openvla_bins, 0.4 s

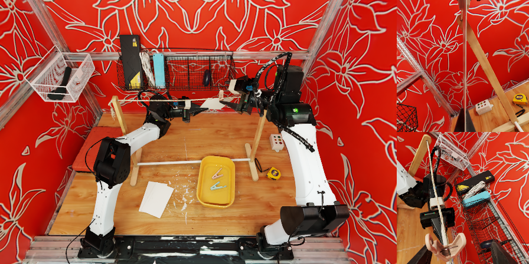R 90 -126 616, -87 -25 43, 27 -96 -2, 59. L 28 -95 774, 98 -5 -17, 3 99 -13, 0. Camera 871, -1 -64 -77

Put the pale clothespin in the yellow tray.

126 127 131 127 128 116 157 129 128 128 128 128 128 0
